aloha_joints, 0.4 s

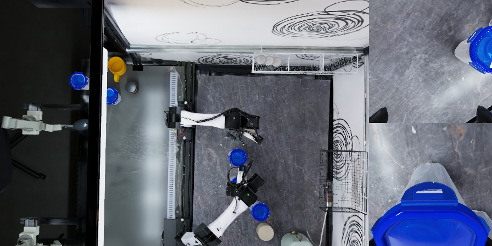R joints 46 119 111 -84 0 -41, 272 -23 142, -2 -2 -100, 100 -5 -2, 89. L joints -2 77 81 -76 11 31, 276 260 236, 29 -21 -93, -57 -82 1, 94. Camera 23 256 2016, -1 2 -100, 100 2 -1
[-0.035, 1.346, 1.419, -1.324, 0.190, 0.535, 1.00, 0.807, 2.073, 1.940, -1.468, 0.007, -0.719, 0.94]

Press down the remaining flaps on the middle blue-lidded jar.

[-0.035, 1.346, 1.419, -1.324, 0.190, 0.535, 1.00, 0.807, 2.075, 1.951, -1.479, 0.006, -0.718, 1.00]
